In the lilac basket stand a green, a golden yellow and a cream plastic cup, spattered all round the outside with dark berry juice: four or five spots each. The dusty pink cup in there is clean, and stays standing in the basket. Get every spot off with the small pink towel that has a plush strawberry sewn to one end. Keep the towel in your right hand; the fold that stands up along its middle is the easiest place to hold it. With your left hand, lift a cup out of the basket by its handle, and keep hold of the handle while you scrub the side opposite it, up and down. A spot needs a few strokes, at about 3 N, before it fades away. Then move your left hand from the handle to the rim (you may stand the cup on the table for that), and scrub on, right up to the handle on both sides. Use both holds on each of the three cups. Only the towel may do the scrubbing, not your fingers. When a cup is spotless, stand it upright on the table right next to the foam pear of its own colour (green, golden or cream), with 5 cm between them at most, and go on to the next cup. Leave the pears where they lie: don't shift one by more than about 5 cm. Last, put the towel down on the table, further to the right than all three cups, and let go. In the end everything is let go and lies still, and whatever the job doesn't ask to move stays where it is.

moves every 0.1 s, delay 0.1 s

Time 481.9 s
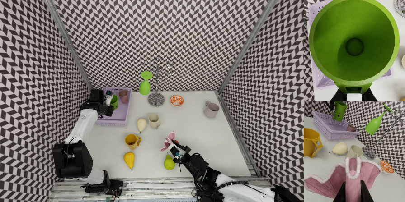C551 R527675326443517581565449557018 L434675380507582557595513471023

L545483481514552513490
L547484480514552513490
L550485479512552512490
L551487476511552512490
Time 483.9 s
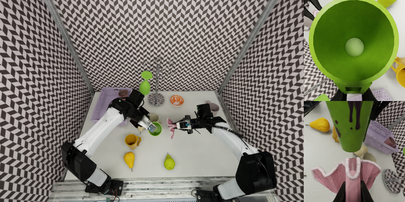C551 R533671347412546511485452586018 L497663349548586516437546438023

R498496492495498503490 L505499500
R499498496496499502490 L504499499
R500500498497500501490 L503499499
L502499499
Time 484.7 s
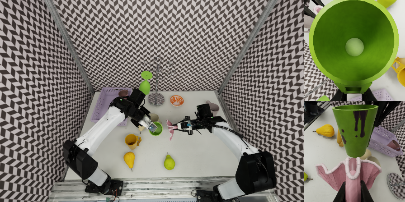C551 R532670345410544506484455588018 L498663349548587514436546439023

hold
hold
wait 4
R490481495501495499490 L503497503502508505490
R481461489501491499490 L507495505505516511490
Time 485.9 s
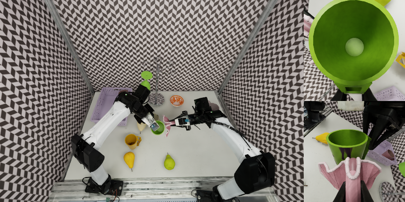C551 R526658344410543502479451585018 L502660351545588511426544450023

R485517491496497500490 L513492507504500494490
R487519493497496500490 L517490508505500492490
R487524496497496500490 L518489508505501491490
R488528498497496499490 L519489507504501490490
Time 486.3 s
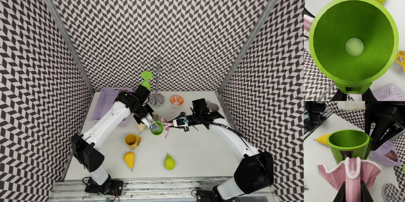C551 R524660344409542501479453586018 L501661351543589511425543450023

R489530498497496499490 L521488507504501489490
R490531499498496499490 L523487506504502488490
R491532499498496499490 L524485506504502487490
R492535500498496498490 L526484505504502486490
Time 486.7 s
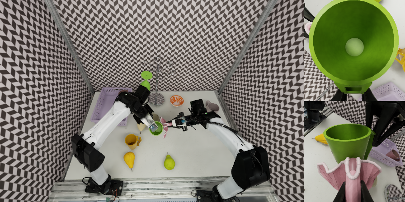C551 R523665346409541500479453586018 L500662351541590512423541450023

R498516494498499497490 L514490501501501491490
R504496487499501495490 L502497497499500497490
R503482480500501496490 L505496498499500496490
R501472475500500496490 L506495499500500496490
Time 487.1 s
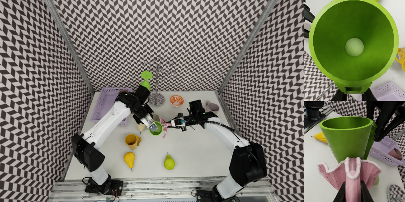C551 R523667347409542499479455587018 L500662351541591511423541451023

R495479479501498498490 L511492502501499493490
R490491484500497499490 L517489505503499491490
R489505490499496500490 L518488506503499490490
R489510492499496500490 L519487507504499489490
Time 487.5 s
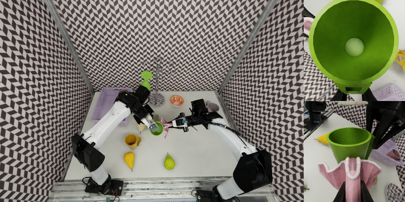C551 R524662344410543500478455586018 L501661351543590510424542451023

R489516495499496500490 L520486507504500489490
R489522498499496500490 L521486507504500489490
R490528500499496500490 L521485507504500488490
R491532502499496499490 L523484506504501487490
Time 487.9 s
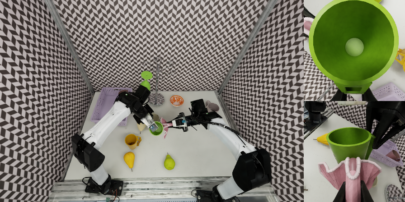C551 R523663345409541499478454586018 L501662351541590512423541451023

R493535503499497498490 L526483505503502485490
R494536503499497497490 L528482504503502485490
R500515495500499496490 L515489500501501490490
R505493488500501495490 L503496496498500497490
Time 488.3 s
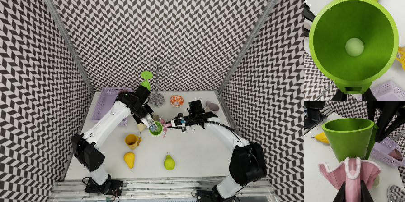C551 R523668348409540498478455586018 L500662352540591512423540451023

R503480481500501495490 L505495496499500496490
R501470477501500496490 L506494497499500495490
R495476481502498499490 L512491502501499493490
R490489484501497500490 L517488505503499490490
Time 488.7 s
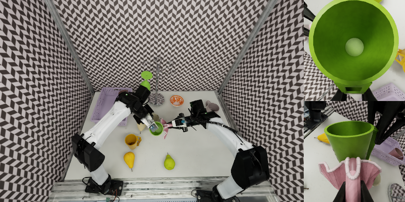C551 R524664345410543499478456587018 L501662351542590510423541451023

R489505489500497500490 L518487506503499490490
R489511492499496500490 L520487507504499489490
R489517495500496500490 L520486507504500489490
R490522497499496500490 L521485507504500488490
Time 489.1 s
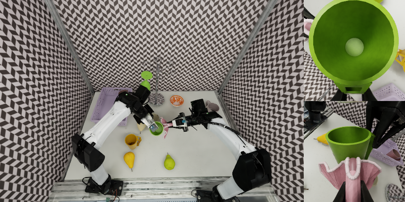C551 R524663345409542500479455586018 L501661351542590511423542451023

R490528500499496500490 L522485506504501488490
R491532501498497499490 L524484505504501486490
R493535502498497497490 L526483505503502485490
R494536502498497497490 L528482504503502484490
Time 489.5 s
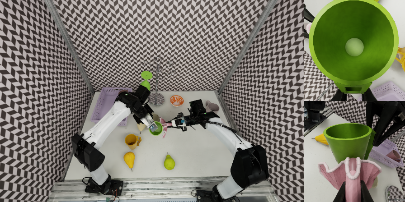C551 R523666347408540499479454586018 L500662352540591512423540451023

R508517497499500496490 L514490500501501491490
R521498493500502495490 L500498496498499498490
R528495487501508497490 L496502493495489492490
R530495484502513499490 L490506490493479486490
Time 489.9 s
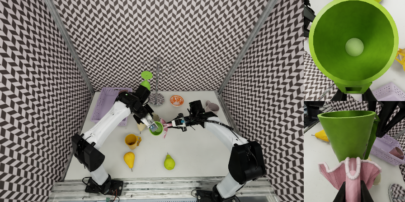C551 R525670348409541499479456587018 L501662351542590511424542451023

R523498481504517502490 L486508487491471481490
R514502483504520504490 L488501490492467477490
R506502493504515503490 L496492500497475481490
R503498503504510502490 L502490505500484486490
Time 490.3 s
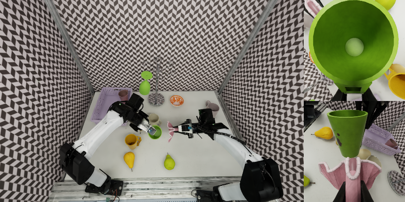C551 R533671341409540513494456590018 L496667345550585513443544430023

R501494509505506500490 L505491508501491491490
R501498505503503499490 L501496506501494495490
R501501501502502499490 L499498503500496497490
L497498502501496498490
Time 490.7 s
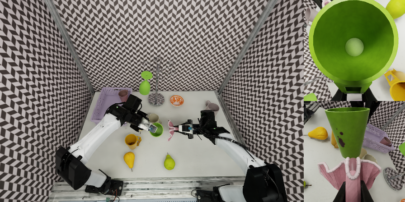C551 R533669343409538519499454589018 L498665346556581517453548426023

L497498501501497498490
R501501498 L498498500
L499497501
hold
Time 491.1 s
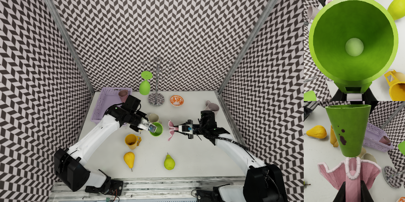C551 R534670343410538521500453588018 L497665347557580519456549425023

hold
hold
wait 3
R488488486501506502490 L498505495496491494490
R478475474502513504490 L496509490493481488490
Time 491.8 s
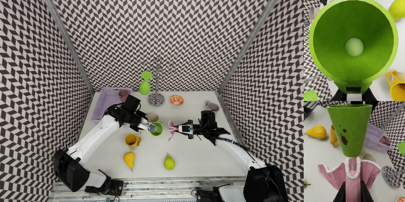C551 R533670342410538521501453588018 L497665347557580520457550425023

R473475479503512504490 L496506491493483488490
R477478500503510504490 L501495499497488491490
R483493517501507503490 L513486505500497491490
R485504517498504501490 L519487502500502491490
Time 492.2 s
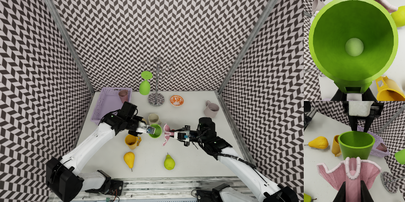C551 R525663333410534527507449586018 L495668343560576523472548417023

R488504513 L518489499500504492490
R493503513502501502490 L515490500501504493490
R495508514 L516490498501505493490
R496514515 L518489497501506493490
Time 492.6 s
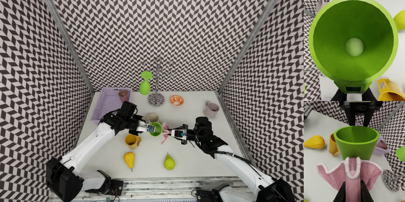C551 R523666336411535529509450586018 L495667344562575525475548416023

R498519515 L520489495501507492490
R499522515 L521488494501508491490
R499523514 L522487493500508491490
R499523512 L522487493500508490490
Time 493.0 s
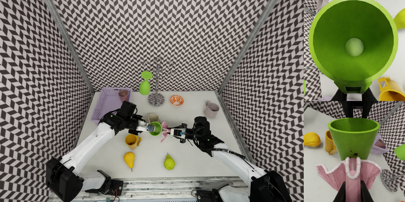C551 R523670340411533530510449585018 L495667345561575526476548416023

R502505502499500500490 L514492496500505494490
R504487492498502499490 L506498499500502498490
R501473485 L506497499
R498466483500500499490 L507497499
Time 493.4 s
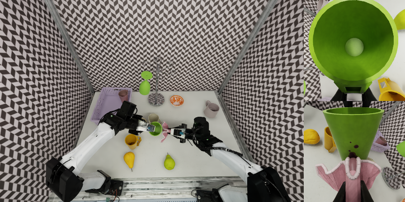C551 R524671340411534531511450586018 L495667345562575525476548416023

R493477491500499500490 L511495498501504497490
R491491500499499501490 L515492496501506495490
R494506506 L516492496501506494490
R495511509498499500490 L516491496501506494490
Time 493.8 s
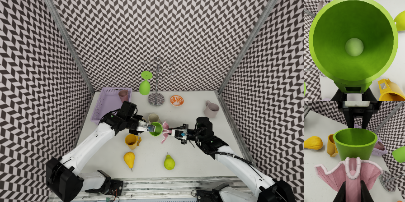C551 R523664336411533530510449585018 L496666344562574525476548416023

R496516512 L517491496501506494490
R497520513 L518490494500507493490
R498523513 L520489493500508492490
R499524512 L521488493500508491490
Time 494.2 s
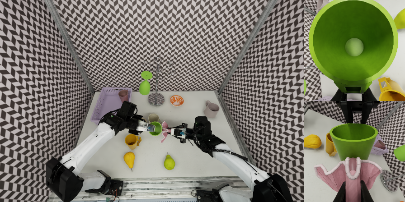C551 R523667339411533530510450586018 L495667345561575526476549416023

R499524512 L522487492500509490490
R499523512 L523487492500509490490
R502504501500500500490 L514492496500506494490
R504486492499502499490 L505498499500502498490
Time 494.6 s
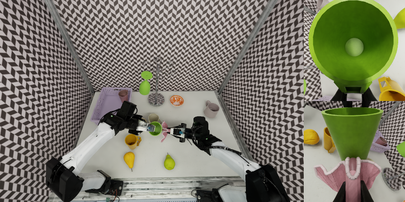C551 R524673342411534530511451586018 L495667345560575526476549416023

R501473485 L506497499500502498490
R498467483500500499490 L506497499
R493479491500499500490 L510495498501504497490
R491492500499499500490 L515492496501506494490
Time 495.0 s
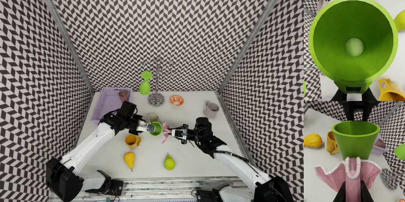C551 R524666337411534531510449585018 L495667345562574525476548416023

R494505506499499500490 L516491496501506494490
R495510509 L516491496501506494490
R496515512 L517491495501506494490
R497519513 L518490494500507493490
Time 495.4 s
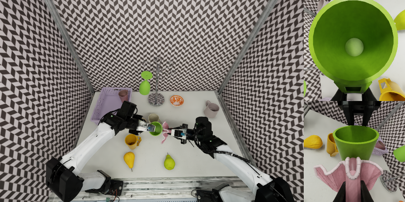C551 R523666337411533530510449585018 L495667345561575526476549416023

R499522513 L520489492500508492490
R499524512 L521488492500509491490
R499524511 L522487492500509490490
R499524511 L523487492500509490490
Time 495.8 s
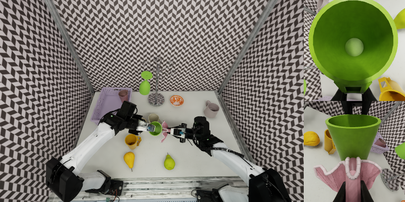C551 R523671341411534531511450586018 L495667345561575526476549416023

R510508502499500499490 L513493496500505495490
R520492492499502499490 L503499500500501499490
R524488483499507501490 L502503495496491493490
R524489478501512503490 L500508490492480488490
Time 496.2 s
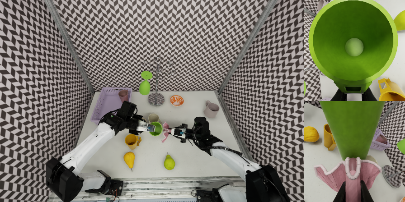C551 R527673341412535532512450586018 L495667344562574525477548415023

R516500479500516504490 L501509485489471482490
R510505486499519505490 L505503487488466479490
R505501498500515504490 L507495498493473483490
R502495506501511503490 L507491509497481489490
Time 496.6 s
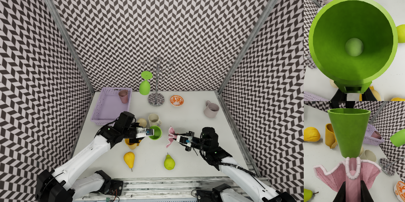C551 R532673332416533543524451584018 L494672336565569531504538408023

R503492512502508502490 L505490514501489494490
R501494509502505502490 L504493511502494497490
R500494506502503502490 L503496508502496499490
R499495505 L503497507502497500490
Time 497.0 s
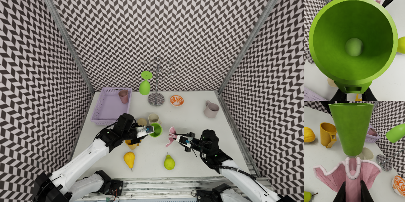C551 R533673334419531549530451582018 L495671338566565537517535408023

R499497503 L503498506
R499499502 L502498504
L501498503
L501497502
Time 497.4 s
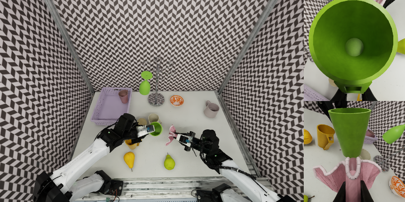C551 R533671334419529551532450580018 L495671339565565539519536409023

R500502500 L501497501
L501497501
L501496500
L501497500
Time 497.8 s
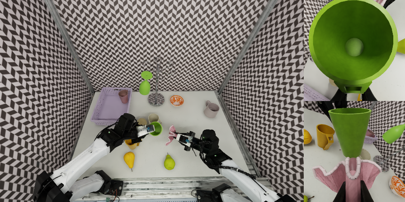C551 R533671335419529551532450580018 L495671339565565539519536409023

L501498500
hold
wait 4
R514499496497498496490 L499507495496492500490
R528497493494497492490 L498514490492484501490
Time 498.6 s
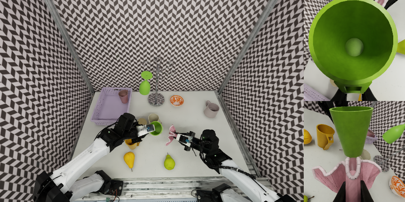C551 R533672334419530550532450581018 L496670339565565540519536409023

R536492491493497491490 L497524484485471501490
R533485489495495491490 L492533482480461502490
R517492486496493494490 L489537483477453503490
R506499486496493496490 L486540486475448504490
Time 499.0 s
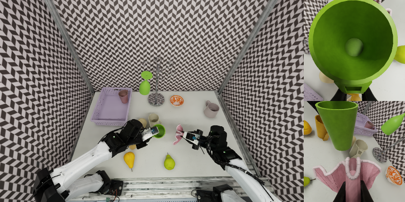C551 R544670335423539550529452583018 L500674333558569543536525410023

R499501487497494498490 L486542489474445506490
R498496492499496500490 L486538492475444506490
R499492496501497501490 L489534496479446505490
R499490498502497501490 L489537496481449504490
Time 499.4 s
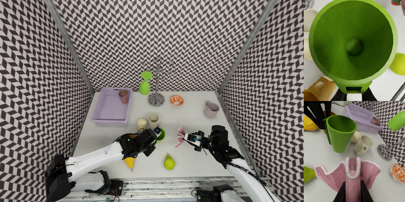C551 R545672333422544545525456586018 L502686328535583543571506430023

R499490499502498501490 L486540498487462505490
R499491499 L484540498492474505490
R500496500 L483530500497484504490
L484525500500490504490
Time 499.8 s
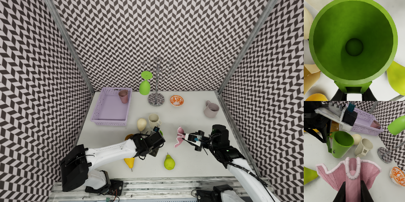C551 R544670332421542544523454586018 L503696328521590539590498456023

L485523500501493505490
L486522501501495505490
L485519501501496506490
L484515500501497506490
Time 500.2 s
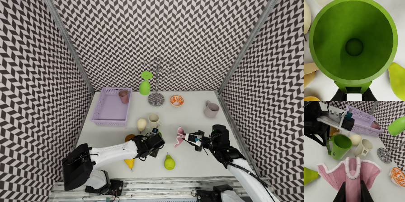C551 R544670332421542544523454586018 L503700327520590539592496460023

L484512500501497506490
L483512500501497506490
L483512500500497507490
L482511499500497507490
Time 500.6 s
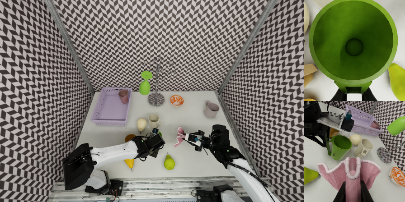C551 R544670332421542544523454586018 L503701328521590539592496460023

L485509500500497506490
L487507500500497505490
L491504500500498504490
L495502500
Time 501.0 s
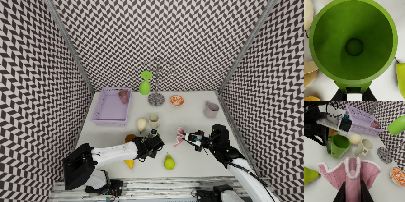C551 R544670332421542544523455586018 L500703327516590540593500462023

L497501499
L499501499
hold
hold
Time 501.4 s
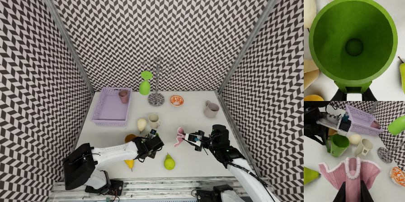C551 R544670332421542544523455586018 L499703327514590540593502463023

hold
L500500500500500500521
L501500500500500500521
L501500500500500500518
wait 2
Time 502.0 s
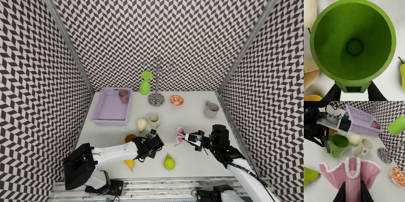C551 R544670332421542544523454586018 L499703327514590540593502463042

hold
L500484497
L499468495
L500450498498507500500
L501437502497514500500
L500453511494526503500
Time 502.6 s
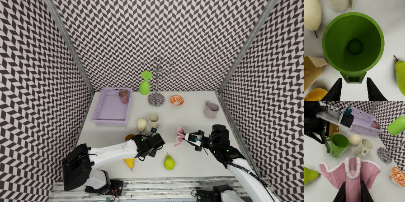C551 R544670332421542544523454586018 L499695328514591540592502462042

L498476517491536507500
L498496519488543510500
L504503519487549511500
L509502519487552509500
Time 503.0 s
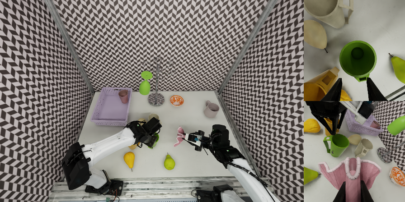C551 R544670332421542544523454586018 L499687337517594529580504440042

L511498519487553507500
L510496517488550505500
L508496514488548505500
L504497506489540504500
